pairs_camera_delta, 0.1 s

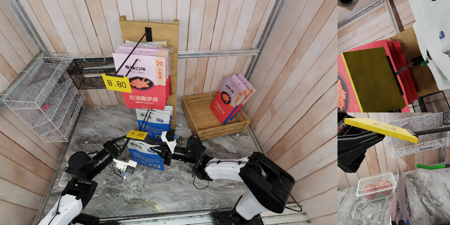R -68 151 705, -97 -18 15, 23 -63 74, 3. L -165 101 656, 67 -61 42, -27 32 91, 2. Camera 858, -1 -66 -75

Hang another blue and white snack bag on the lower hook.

R: position x=-11 y=-19 z=-11 rotation rx=+3.1 ry=-2.4 rz=+2.7 grip=-3 | L: rotation rx=+0.1 ry=+0.0 rz=+0.0 grip=-1
